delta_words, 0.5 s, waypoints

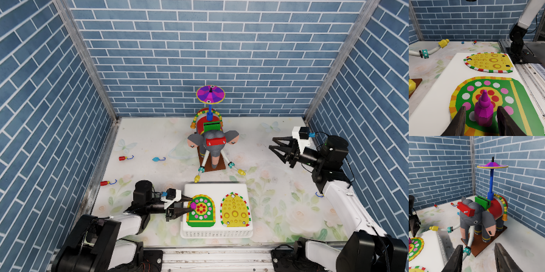R 265 582 450, -86 6 50, 50 1 86, 37. L -47 771 295, 99 14 8, 8 0 -100, 38. Camera 882, 1 77 64, 100 -1 0

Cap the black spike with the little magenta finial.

R right 0 tipaway 0 open 1 L down 1 tipaway 0 close 23
